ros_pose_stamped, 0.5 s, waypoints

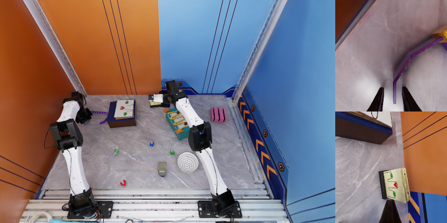R 603 0 136, 52 57 -63, 79 -3 62, 0. L 517 495 20, 18 18 -97, 70 -72 0, 26. Camera -134 -58 879, 65 0 -76, 0 -100 0
right_pose: {position: {x: 0.6029, y: -0.0004, z: 0.1363}, orientation: {x: 0.577, y: 0.696, z: 0.427, w: 0.019}}
right_gripper: {position: 0.0000}
left_pose: {position: {x: 0.5171, y: 0.4947, z: 0.0201}, orientation: {x: -0.920, y: -0.372, z: -0.115, w: 0.049}}
left_gripper: {position: 0.0256}

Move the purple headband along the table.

right_pose: {position: {x: 0.6029, y: -0.0004, z: 0.1363}, orientation: {x: 0.577, y: 0.696, z: 0.427, w: 0.018}}
left_pose: {position: {x: 0.5216, y: 0.4968, z: 0.0182}, orientation: {x: -0.921, y: -0.367, z: -0.124, w: 0.047}}
